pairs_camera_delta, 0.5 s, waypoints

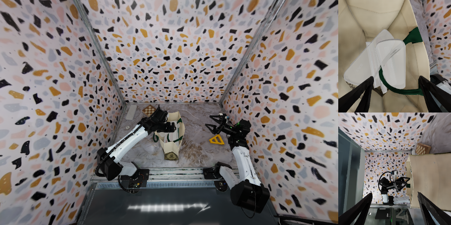R 269 60 684, -85 -40 33, -1 65 76, 93. L 4 118 746, 51 24 83, 86 -11 -50, 89. Camera 885, 1 -64 -77

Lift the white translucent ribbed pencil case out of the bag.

R: position x=+0 y=+0 z=+0 rotation rx=+0.1 ry=+0.0 rz=+0.0 grip=+1 | L: position x=+28 y=+4 z=+61 rotation rx=+1.6 ry=-4.3 rz=-5.7 grip=+1
